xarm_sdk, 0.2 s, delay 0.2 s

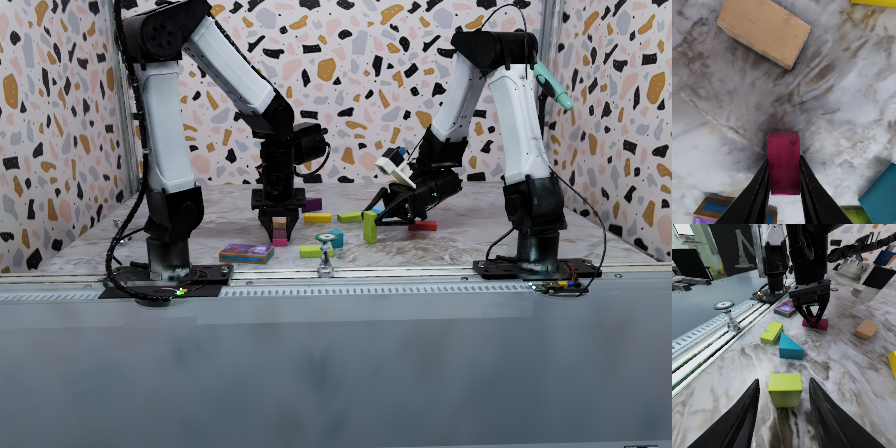R 192 -52 50, -39 87 -30, 92 40 -3, 50. L 192 135 17, 26 2 -97, 6 -100 0, 28. Camera -866 68 347, 96 -4 -28, -4 -100 0
right.set_servo_cartesian([192.4, -52.1, 50.0, -175.0, -72.8, 108.9])
right.set_gripper_position(455)
left.set_servo_cartesian([191.8, 135.4, 17.0, -179.9, -14.8, 3.5])
left.set_gripper_position(249)

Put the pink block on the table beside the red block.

right.set_servo_cartesian([209.2, -84.8, 95.0, -169.3, -68.4, 96.1])
right.set_gripper_position(461)
left.set_servo_cartesian([192.5, 114.8, 70.9, -180.6, -15.0, -6.8])
left.set_gripper_position(0)
